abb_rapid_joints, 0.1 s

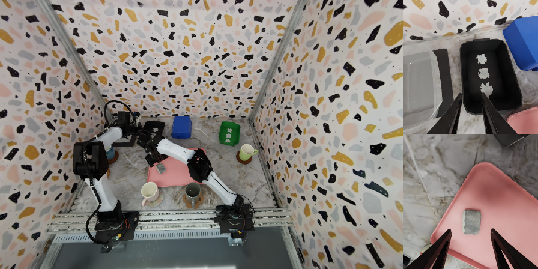R joints 57 142 134 -71 3 23, 297 128 77, 17 13 -98, 56 -83 -1, 68. L joints -3 113 84 -22 8 10, 517 262 122, 64 -18 -75, -26 -97 1, 32. Camera -180 -62 891, 64 -9 -76, -8 -100 5
T_ROB_R: MoveAbsJ [56.7,141.8,134.1,-71.3,3.0,22.6], vmax, fine, tool0;
T_ROB_R: g_MoveTo 68.3;
T_ROB_L: MoveAbsJ [-2.5,113.1,84.5,-22.0,8.2,9.9], vmax, fine, tool0;
T_ROB_L: g_MoveTo 31.9;

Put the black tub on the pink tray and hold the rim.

T_ROB_R: MoveAbsJ [56.8,145.6,141.3,-78.4,2.8,23.7], vmax, fine, tool0;
T_ROB_R: g_MoveTo 69.5;
T_ROB_L: MoveAbsJ [4.0,119.3,87.3,-22.3,19.9,2.7], vmax, fine, tool0;
T_ROB_L: g_MoveTo 32.4;
